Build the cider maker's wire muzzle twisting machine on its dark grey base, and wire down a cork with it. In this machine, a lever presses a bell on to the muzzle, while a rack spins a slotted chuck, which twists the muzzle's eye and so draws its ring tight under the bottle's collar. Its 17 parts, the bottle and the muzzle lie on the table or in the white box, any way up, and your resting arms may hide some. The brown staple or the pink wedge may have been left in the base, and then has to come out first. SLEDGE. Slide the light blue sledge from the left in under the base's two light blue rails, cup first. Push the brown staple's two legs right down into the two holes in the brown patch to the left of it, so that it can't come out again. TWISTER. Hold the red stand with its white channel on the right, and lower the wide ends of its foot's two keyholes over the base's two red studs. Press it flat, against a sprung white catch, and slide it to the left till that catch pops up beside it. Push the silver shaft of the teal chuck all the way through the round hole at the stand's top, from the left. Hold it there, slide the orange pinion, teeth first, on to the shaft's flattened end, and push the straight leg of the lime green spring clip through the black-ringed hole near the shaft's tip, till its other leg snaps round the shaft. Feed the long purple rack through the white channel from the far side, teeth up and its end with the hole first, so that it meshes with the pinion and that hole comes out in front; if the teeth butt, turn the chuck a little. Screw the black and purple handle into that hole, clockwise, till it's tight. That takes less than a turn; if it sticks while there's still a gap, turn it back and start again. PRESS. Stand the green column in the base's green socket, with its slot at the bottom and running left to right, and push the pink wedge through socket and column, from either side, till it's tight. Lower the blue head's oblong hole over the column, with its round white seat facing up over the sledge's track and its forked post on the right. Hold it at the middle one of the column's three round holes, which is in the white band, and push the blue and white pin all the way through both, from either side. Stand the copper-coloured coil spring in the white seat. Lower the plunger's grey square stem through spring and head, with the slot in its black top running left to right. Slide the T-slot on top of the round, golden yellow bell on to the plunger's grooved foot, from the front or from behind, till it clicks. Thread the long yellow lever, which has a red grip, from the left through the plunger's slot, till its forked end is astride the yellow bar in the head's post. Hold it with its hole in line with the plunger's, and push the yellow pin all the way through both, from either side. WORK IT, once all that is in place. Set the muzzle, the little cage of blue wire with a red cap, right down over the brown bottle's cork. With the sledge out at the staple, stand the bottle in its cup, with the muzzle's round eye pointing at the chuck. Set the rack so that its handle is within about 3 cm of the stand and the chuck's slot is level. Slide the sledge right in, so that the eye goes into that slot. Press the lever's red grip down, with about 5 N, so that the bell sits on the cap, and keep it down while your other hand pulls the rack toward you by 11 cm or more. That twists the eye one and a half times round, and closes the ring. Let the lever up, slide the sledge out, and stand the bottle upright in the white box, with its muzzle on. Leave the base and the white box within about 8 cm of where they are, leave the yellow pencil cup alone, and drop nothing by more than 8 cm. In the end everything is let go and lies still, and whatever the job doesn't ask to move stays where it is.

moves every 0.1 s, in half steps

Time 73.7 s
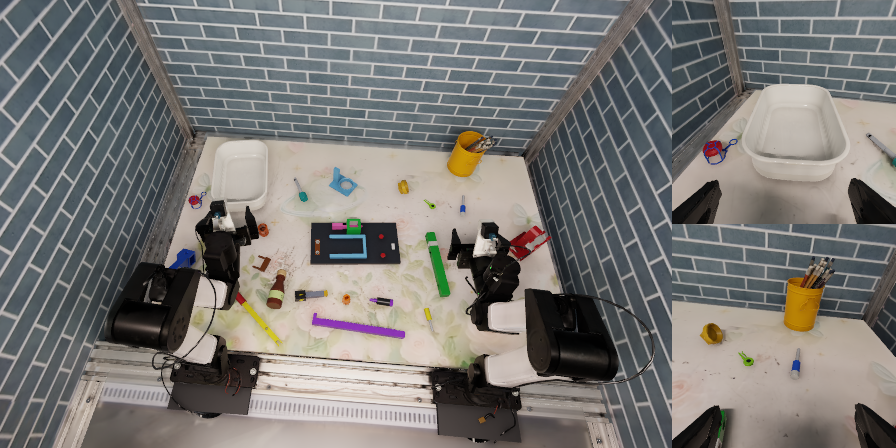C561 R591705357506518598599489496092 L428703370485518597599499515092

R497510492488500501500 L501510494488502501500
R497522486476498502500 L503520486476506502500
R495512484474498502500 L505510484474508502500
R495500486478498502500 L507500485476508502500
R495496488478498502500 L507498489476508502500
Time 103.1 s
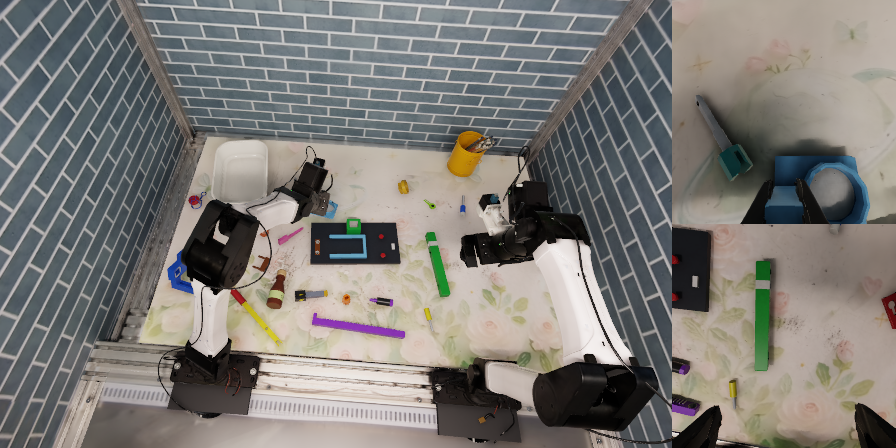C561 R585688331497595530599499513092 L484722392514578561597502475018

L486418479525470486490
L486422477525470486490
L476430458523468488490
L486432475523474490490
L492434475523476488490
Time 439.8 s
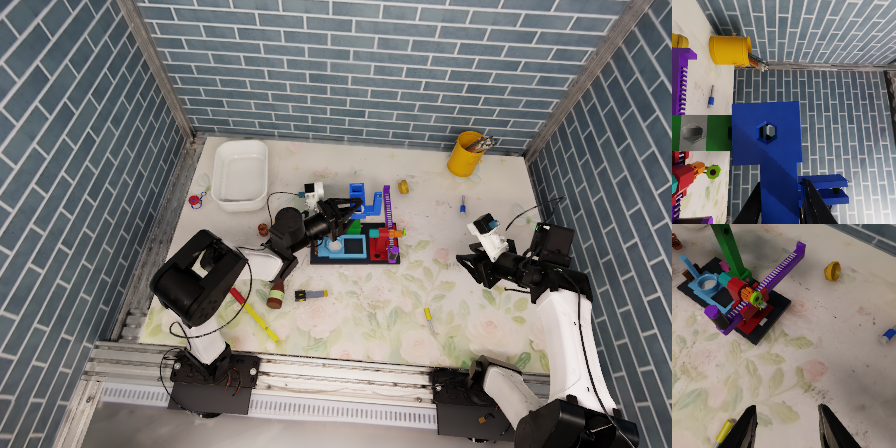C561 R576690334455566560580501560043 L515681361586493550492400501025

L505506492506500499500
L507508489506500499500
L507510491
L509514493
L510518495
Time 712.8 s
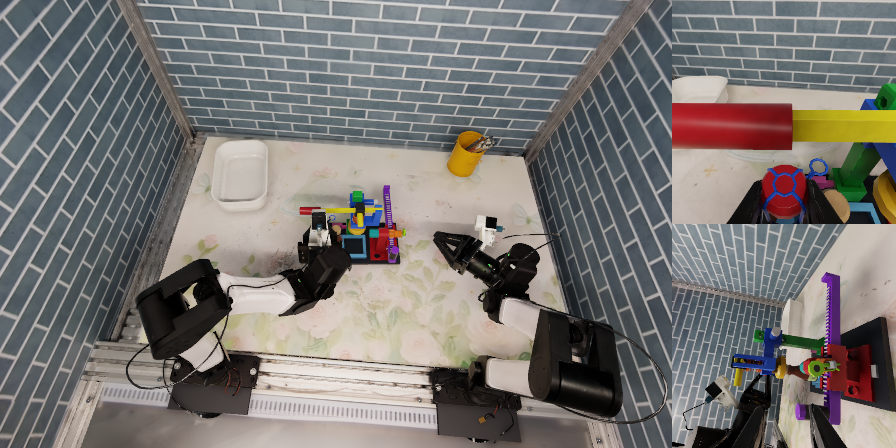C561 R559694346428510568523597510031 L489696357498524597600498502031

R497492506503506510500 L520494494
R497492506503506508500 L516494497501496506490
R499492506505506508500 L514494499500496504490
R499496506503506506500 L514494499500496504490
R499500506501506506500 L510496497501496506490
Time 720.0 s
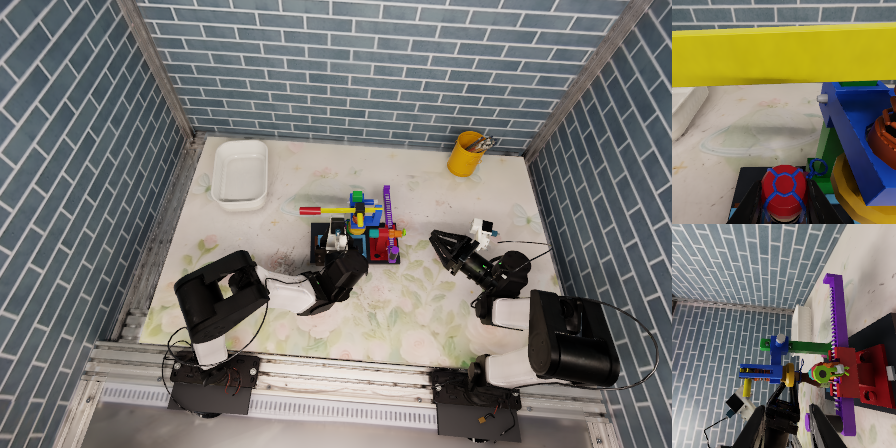C561 R558695347430505571512599506031 L499703358501524597600500499031

L508502501502510498490
L508500501500514498490
L506498501500514498490
L506496503500514498490
L504490504502514498490
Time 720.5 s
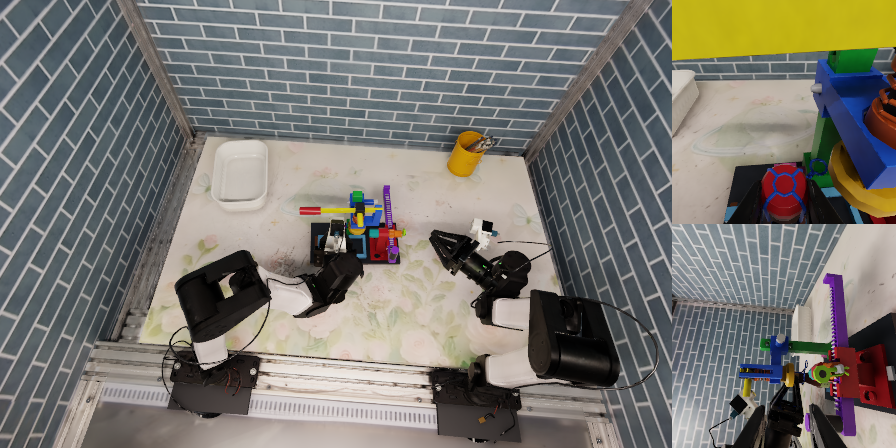C561 R558695347430505571512599506031 L499705357507524597600500493031

L504490504502516498490
L504490502502518498490
L506490499500518498490
L506490499500518498490
L506492499500518498490
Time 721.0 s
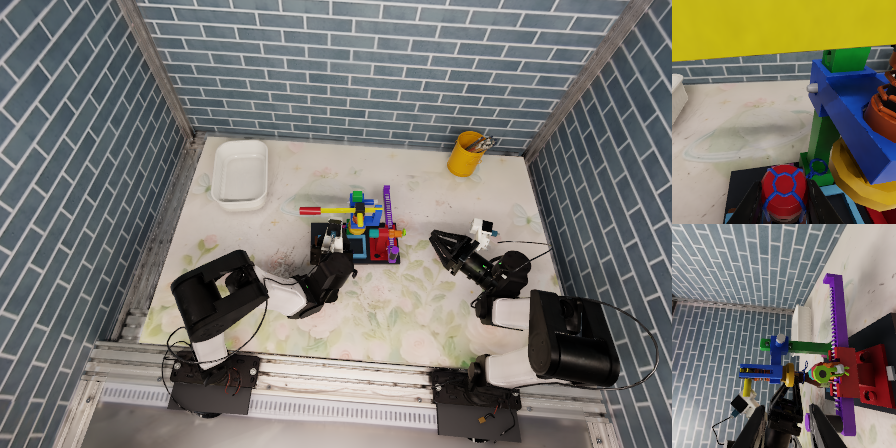C561 R558695347430505571512599506031 L499705358514523596599500485031

L506492499500520498490
L508492499500520500490
L508494499500520500490
L506494499500520500490
L506494497500520500490
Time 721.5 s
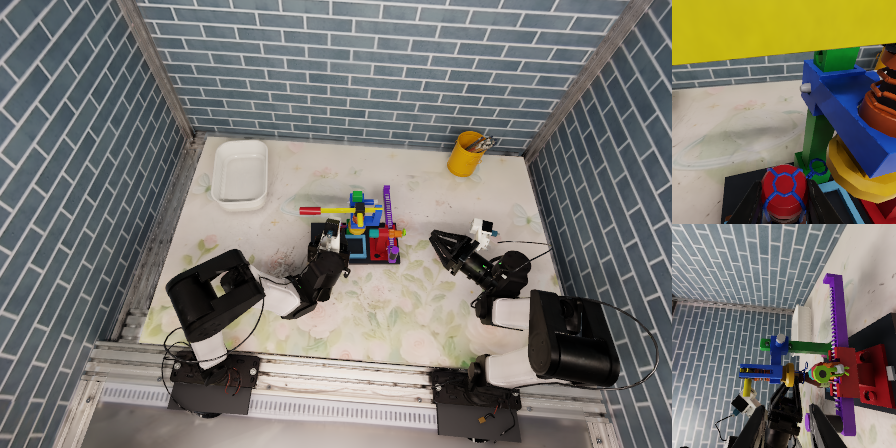C561 R558695347430505571512599506031 L499705358523523595597499476031

L506494497498520500490
L508494497498520500490
L506494497498520500490
L506496497500520500490
L506496497500520500490
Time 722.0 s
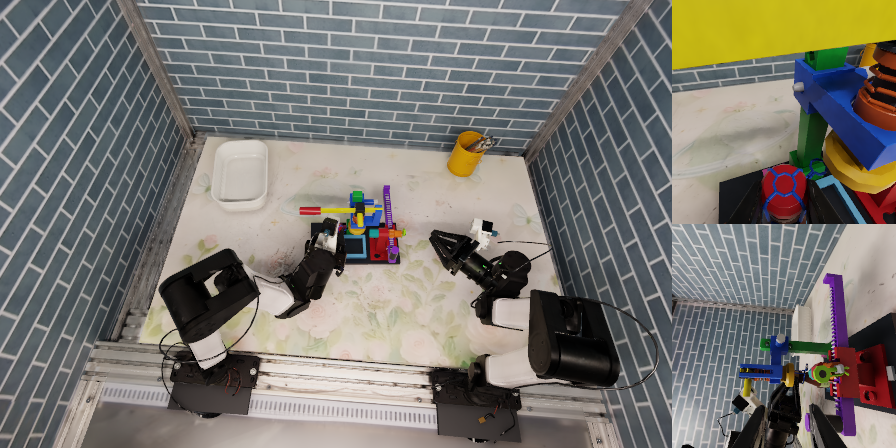C561 R558695347430505571512599506031 L499705358532523592595499467031

L508496497500520500490
L506496495498518500490
L506498495498518500490
L506498495498520500490
L506498495498520500490
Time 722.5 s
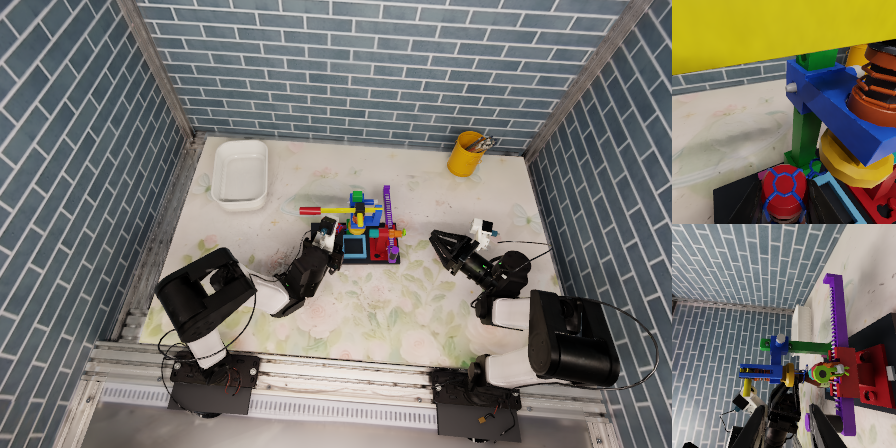C561 R558695347430505571512599506031 L499705358540523589591499459031

L505498494498520502490
L505498494498520502490
L503500494498520502490
L503498494500520500490
L503500494500520500490
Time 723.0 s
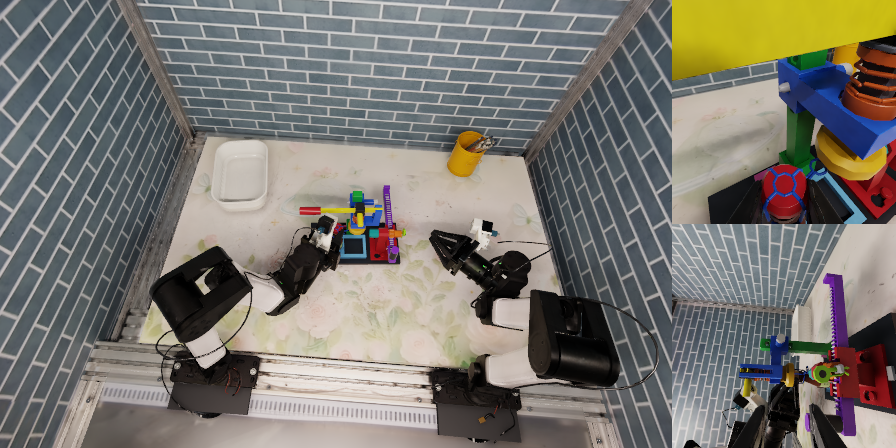C561 R558695347430505571512599506031 L499705358548523585587499451031

L505500494498520502490
L505500494498520502490
L503500494498518502490
L501500492498518502490
L501500494498518502490
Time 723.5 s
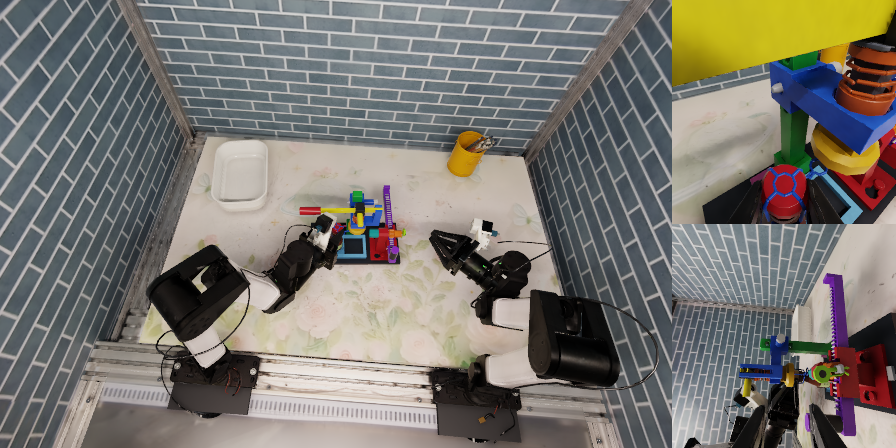C561 R558695347430505571512599506031 L500705359555523580583499444031

L501500494498518502490
L501500494498518500490
L499502494498516500490
L499502494498516502490
L498502496498514502490
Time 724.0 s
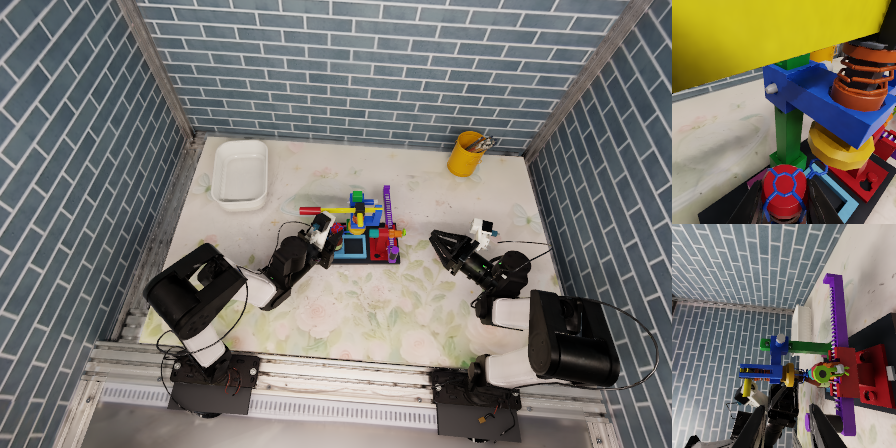C561 R558695347430505571512599506031 L500705359561523575578499437031

L498502496498512502490
L498502496498508502490
L498502496
L498502496
L498502496
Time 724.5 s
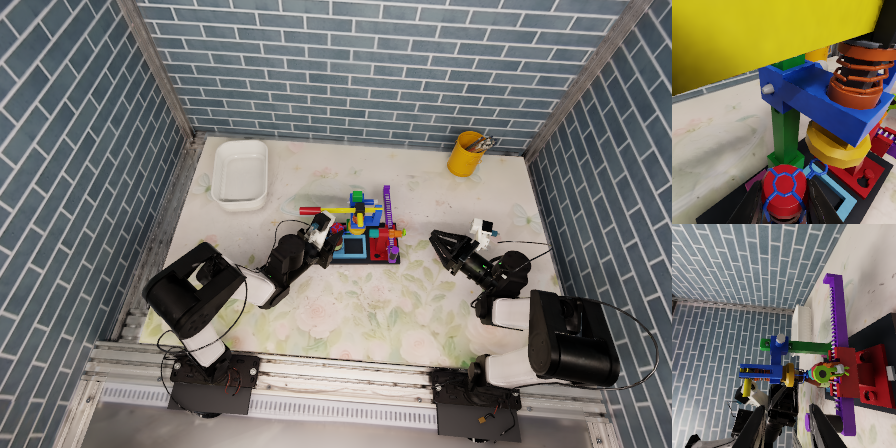C561 R558695347430505571512599506031 L500705359564523573576500434031

L498502496
L498502496
hold
hold
hold
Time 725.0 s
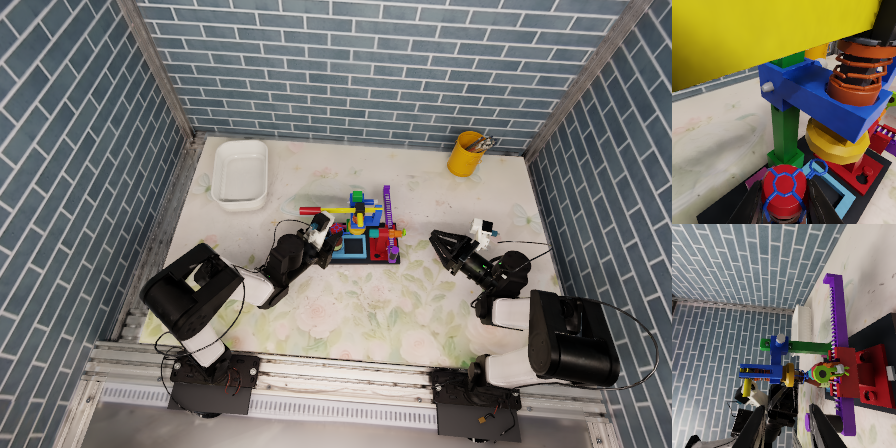C561 R558695347430505571512599506031 L499705358564524573575499434031

hold
hold
R494504495509490489500
R489508491518478480500
R485514489526468472500 L500500500500500500514
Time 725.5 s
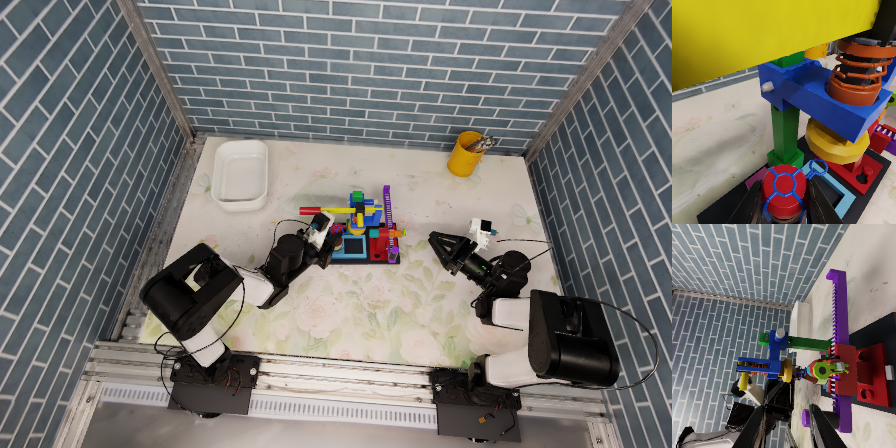C561 R556695346427505568517598511031 L499705358564524573575499434032

R483518491527464468500
R485518493527464466500 L500500500500500500513
R487520491527464468500 L500492502
R487518489524466472500 L500490504
R489516489520470476500 L500490504
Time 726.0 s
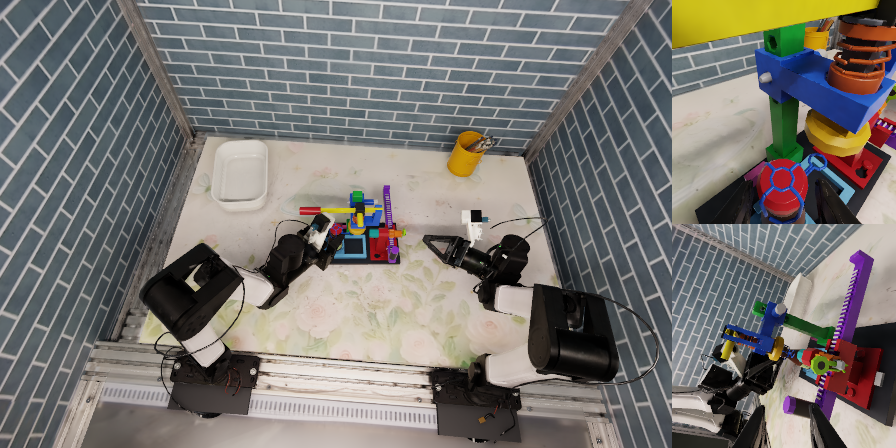C561 R554697346415510553531589533031 L499707358564526572575499434046

R489514489516474481500 L492490495502498498500
R491510489515478483500 L484490483
R491506489515478483500 L467490463498500502500
R491502489513480485500 L455492450496502504500
R493502489513480487500 L452492452491504509500
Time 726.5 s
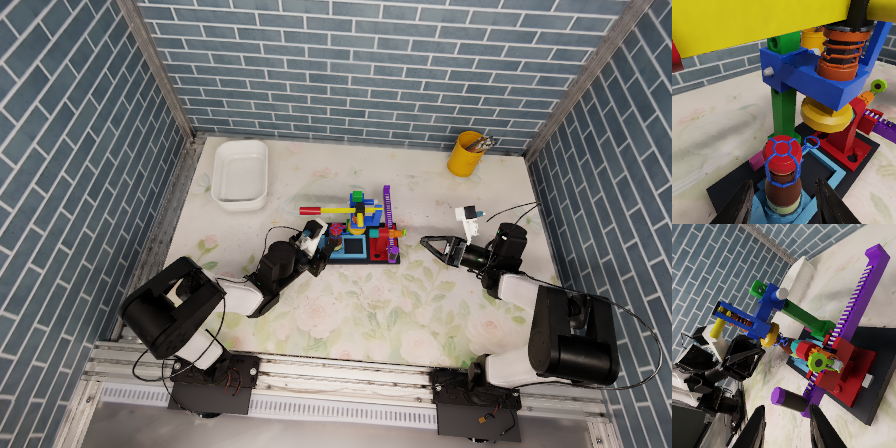C561 R553699346412516544538580546031 L494704352564526572575499433046

R493504487511480487500 L453500462485506511500
R491504487509480489500 L456504476481506516500
R491502487509480489500 L458512480479506518500
R488506483509480489500 L460518479477508518500
R488508483507480489500 L462514481477508518500
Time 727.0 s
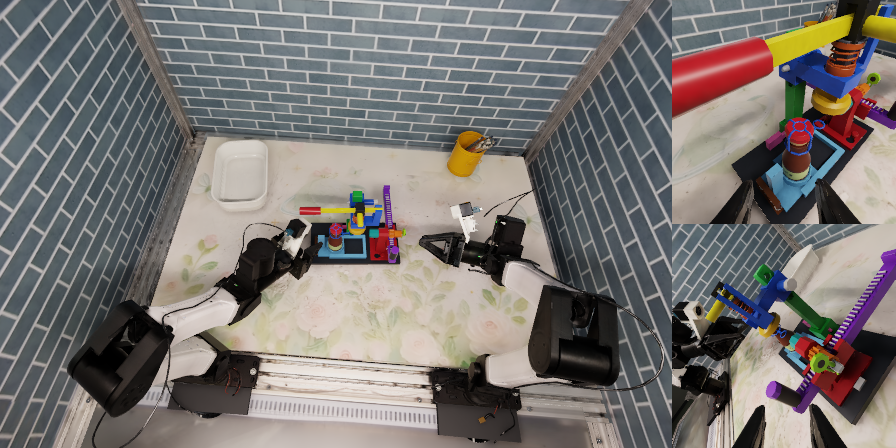C561 R552698346410521538541570558031 L484700348564533570574499433046

R488510483507478489500 L464504483479508516500
R489512485505478490500 L467490485481510516500
R488512483507478487505 L465486485483510514500
R488512481507478485505 L462488483481512514500
R488514481510476481500 L462492479481512516500
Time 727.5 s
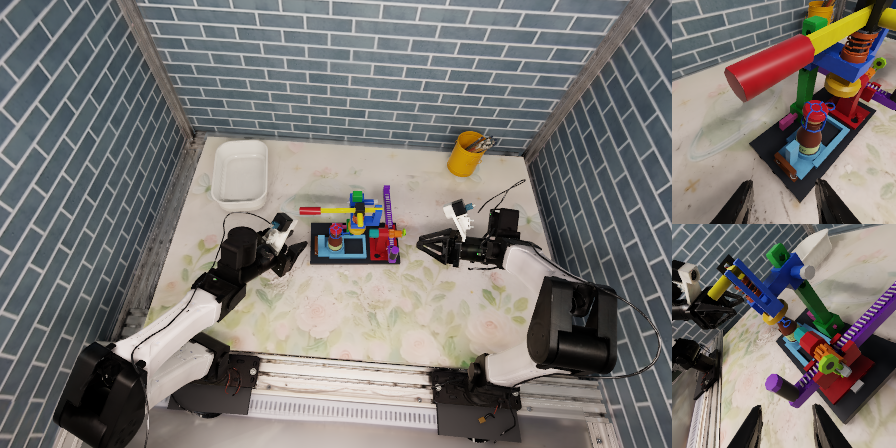C561 R551698345408527529540559570035 L475697347562543566573499432046

R488516483512474479500 L460490477479514516500
R488518483514470475500 L458488478481514516500
R488520481514468473500 L456488476481514516500
R488520481516466471500 L454490476481514516500
R488518479516466471500 L452490476481514514500
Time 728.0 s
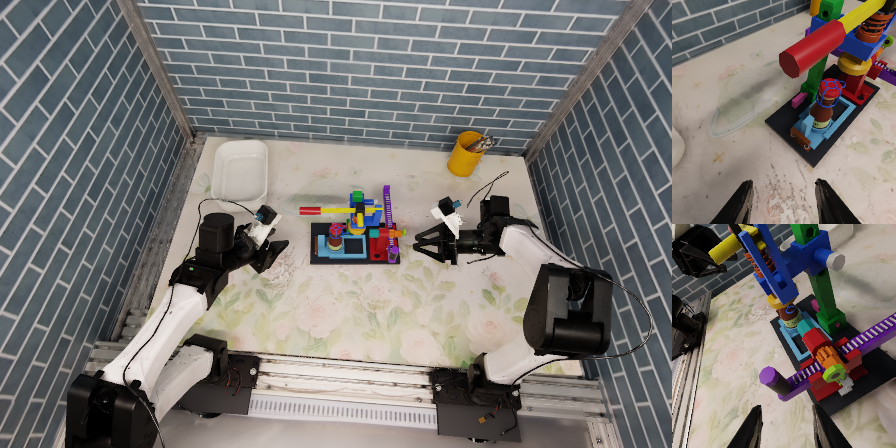C561 R549700346410540518534538586035 L464694346559554560571500430046

R490518481515468469500 L450488480481512514500
R490518481514468471500 L452488480483512514500
R494516482506478479500 L472494480485512509500
R495516484504478480500 L476496482487510507500
R495516484504480480500 L479496484488510505500
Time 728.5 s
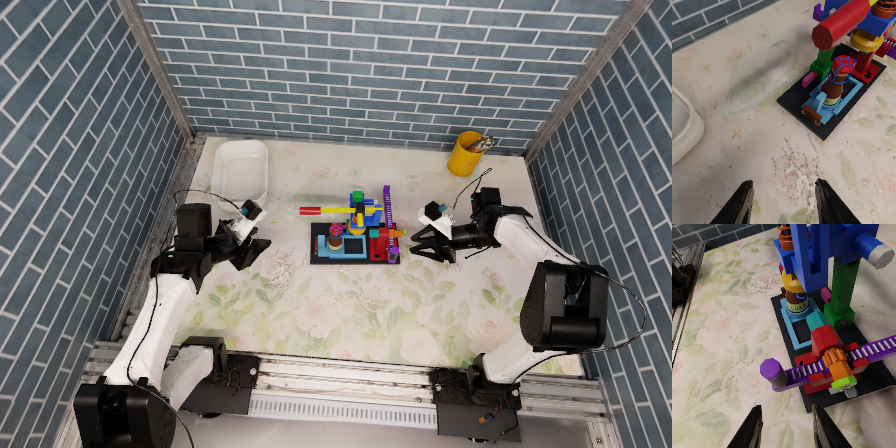C561 R547701345416553510524519595035 L454692345555563555570501429046

R493512489502482482500 L479492490490506505500
R493510489503482484500 L481488494492506503500
R495510488501484486500 L487488493492506503500
R495508488501486486500 L488488495494504501500
R495510488497488488500 L490488495494504501500
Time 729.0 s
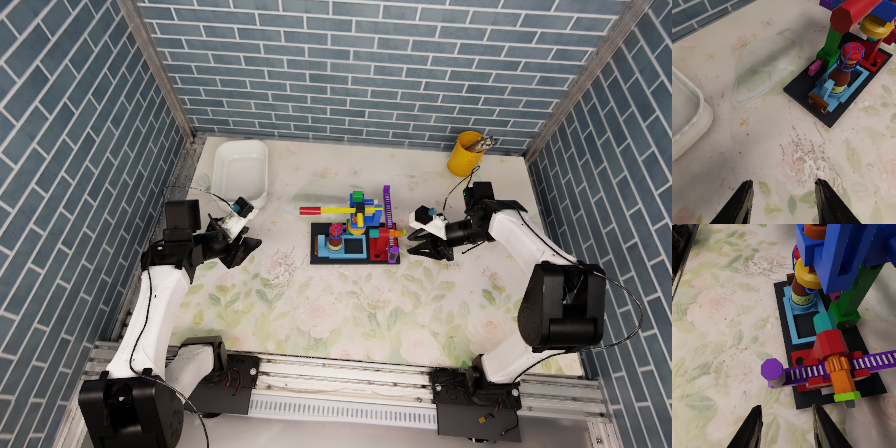C561 R545701345422562507514507599035 L449691345553567553570501429046

R493508489499486486500 L496490496496504498500
R491506489503482484500 L502490498496506498500
R491506489505482484505 L506492497498506498500
R491508487503482484505 L506490497
R497506486497490488500 L506488497
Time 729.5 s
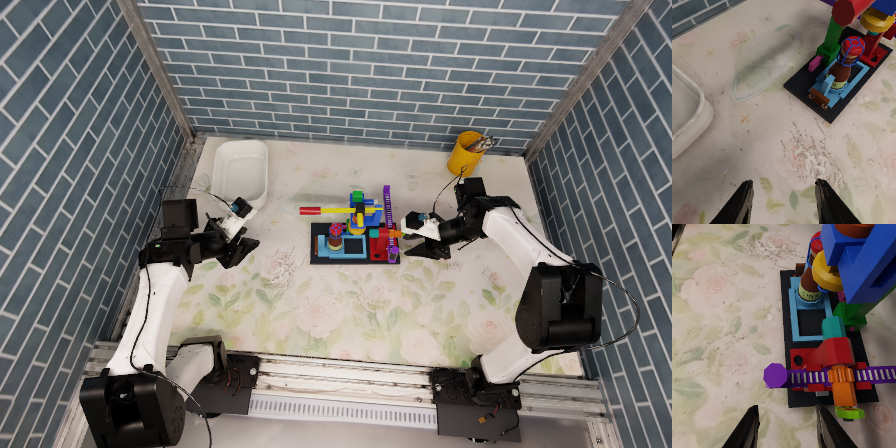C561 R543702345428569505504497600040 L448691344553568551569501428046

R499504488494494495500 L506488497
R501502488490498499500 L506490499
R501500488488500499500 L504494500
R501500488488500501500
R499500488488500501500
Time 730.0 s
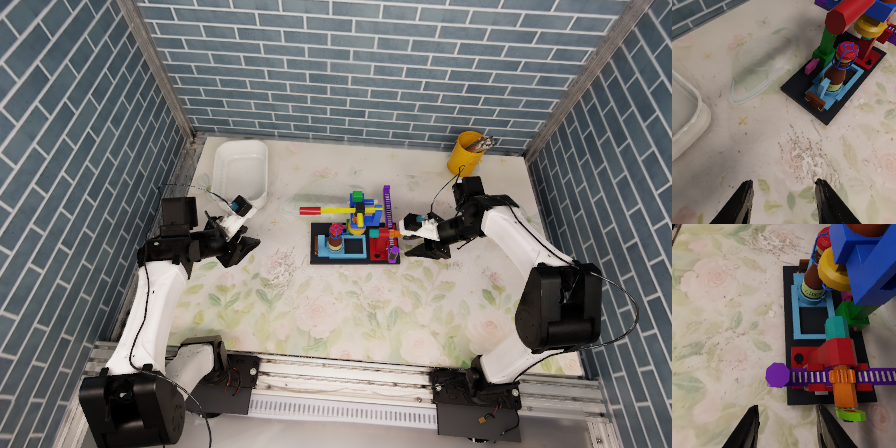C561 R543702345429570504502496600040 L449690344554567550568499427046

R499502490488500501500
R499504492490502501500
R499502494494500501500
hold
hold
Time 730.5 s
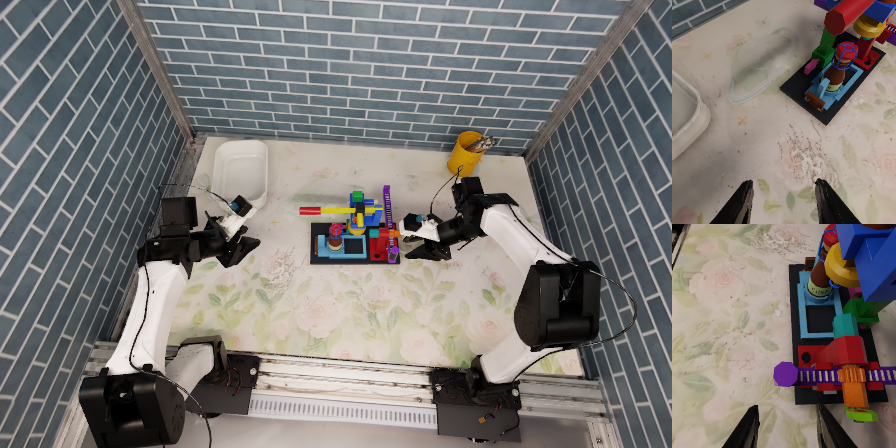C561 R543702343429571501502500600040 L449690344554567550568499427046

hold
hold
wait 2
R485512509502502504500
R473522514504504504500
R473524512502504504500
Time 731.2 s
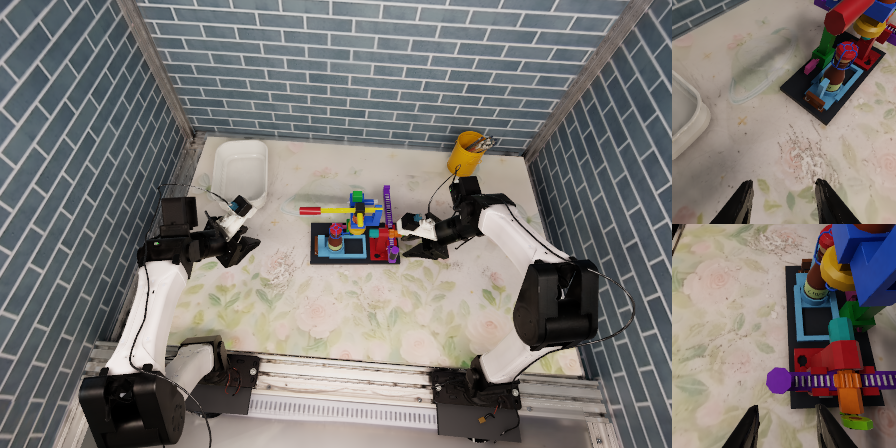C561 R541703345429571502502498600040 L449690344554567550568499427046

R472528502
R478528500
R478528496
R480526496
R484524495496502500500
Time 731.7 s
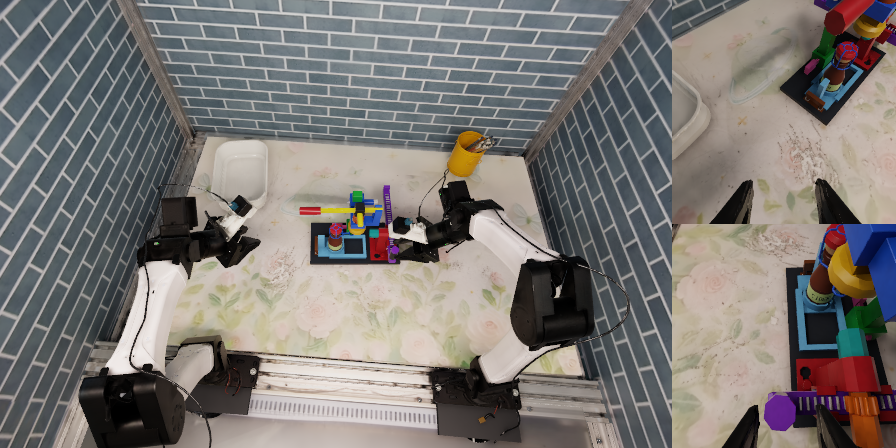C561 R537707345429570502502499600040 L449690344554567550568499427046

R486524495
R488524495
R491520493496500500485
R493518491496500500485
R497514488496500500486
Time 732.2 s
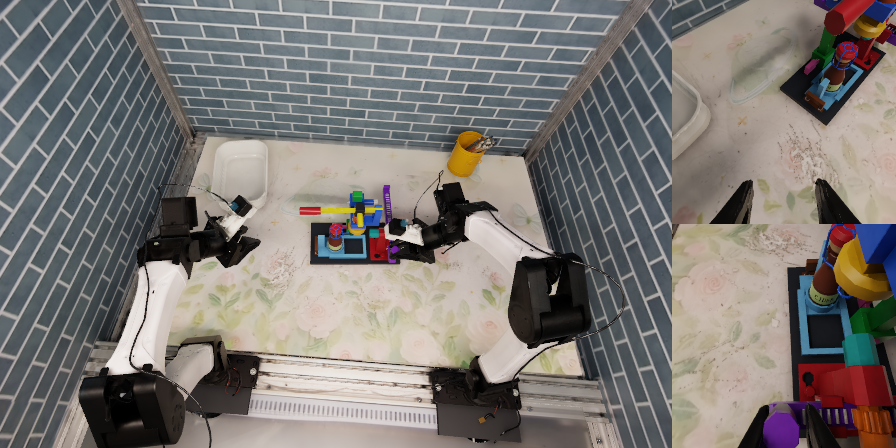C561 R536709344429570501502500600024 L449690344554567550568499427046

R497512486498500500494
R497510488
R497508490
R497506492
R497506492
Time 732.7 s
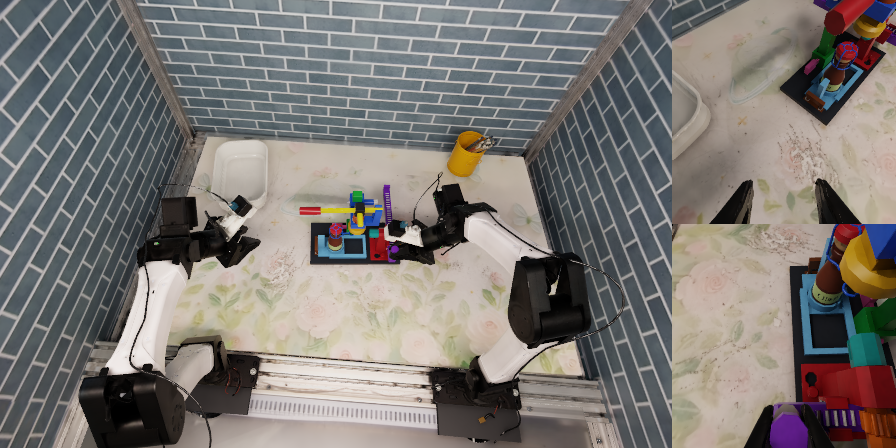C561 R535710344429570500501501600020 L449690344554567550568499427046

R499506492
R499502494
R500498496
R500496496
R500496496
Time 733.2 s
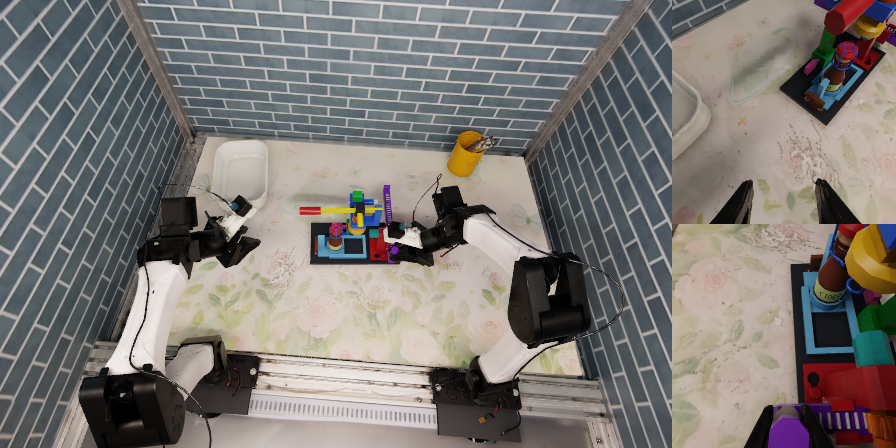C561 R535711343429570500502501600020 L449690344554567550568499427046

R500496498
R500494500
R500496500
hold
hold
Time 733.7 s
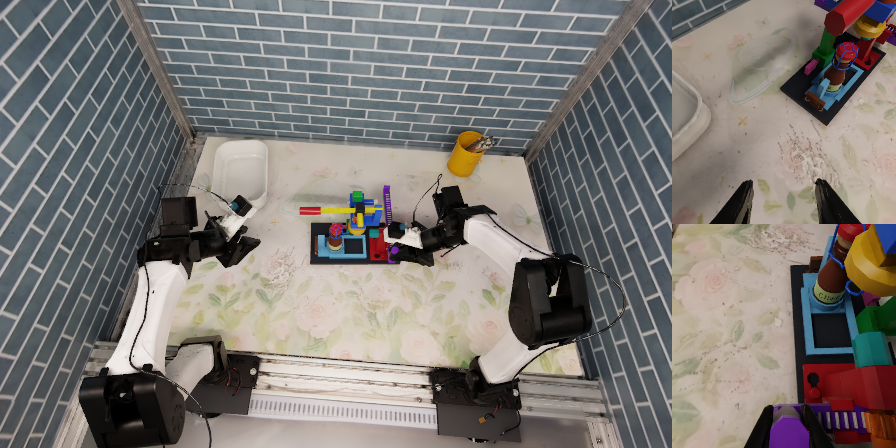C561 R535710343429570501502500600020 L449690344554567550568500427046

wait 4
R500500498
R500500496
R500500496
R500500496
R500500496
R500500496
R500500496
hold
hold
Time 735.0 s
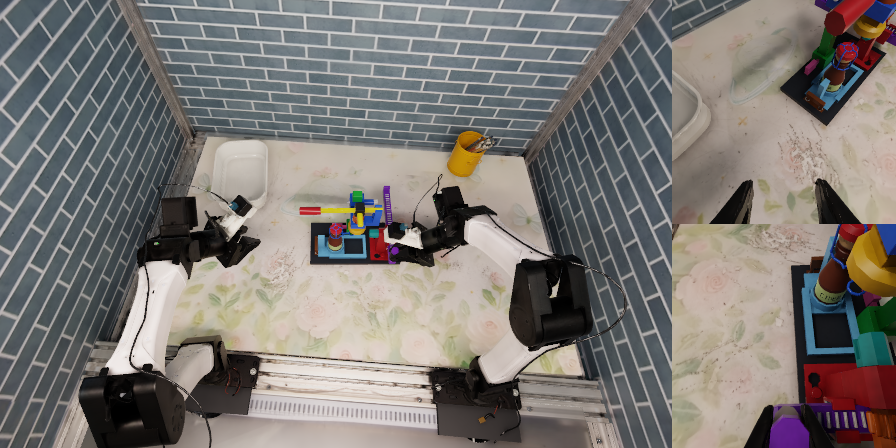C561 R535710343429570501502500600020 L449690344554567550568500427046

hold
hold
hold
L509504507506484495500
L517506517511468493500
L533520509517458490500
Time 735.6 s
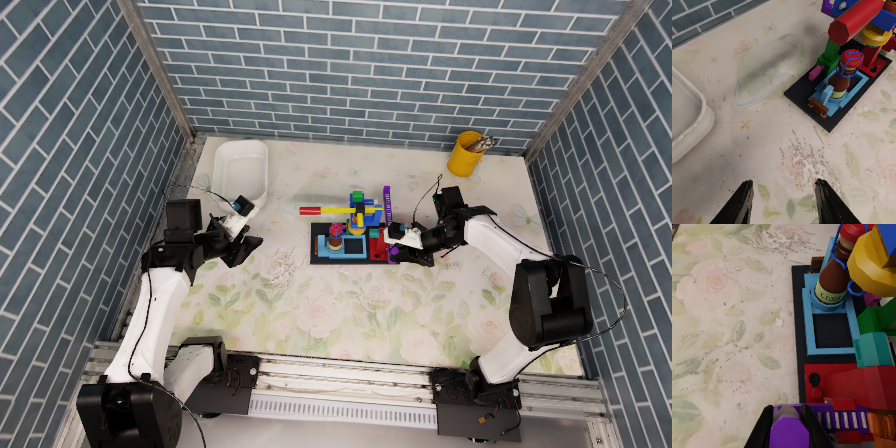C561 R535710343429570501502500600020 L451690345552565556572501431046

L541528505517452488500
L537530505517452488500
L527524510517452486500
L519520514517454488500
L515516513517456488500
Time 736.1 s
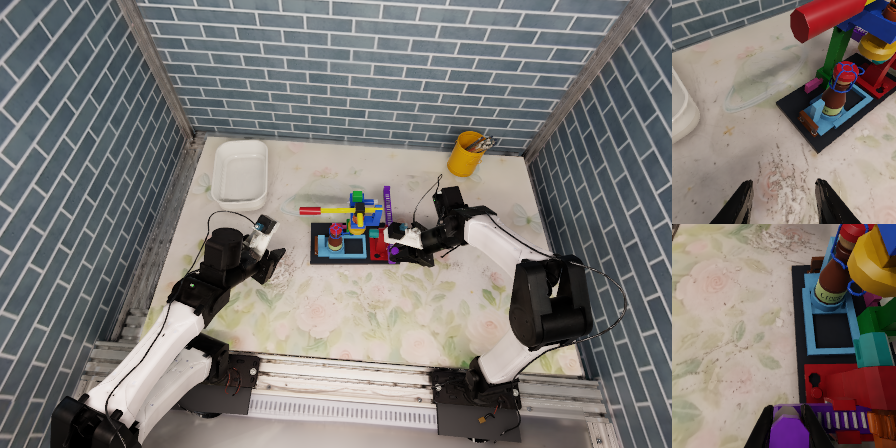C561 R535710343429570501502500600020 L463697341545557568582503443046

L515514513517456486500
L515514511519458486500
L515512513519458484500
L517510515521458484500
L519514514521456482500
